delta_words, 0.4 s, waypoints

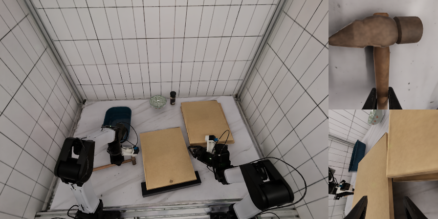R 152 842 431, -65 39 65, 57 81 9, 55. L -249 895 382, -4 99 -16, 31 -14 -94, 15. Camera 919, 0 76 65, 100 0 0

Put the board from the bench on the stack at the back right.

R right 1 tipaway 0 open 1 L right 14 down 5 away 4 tipaway 1 cw 1 tipright 5 open 16
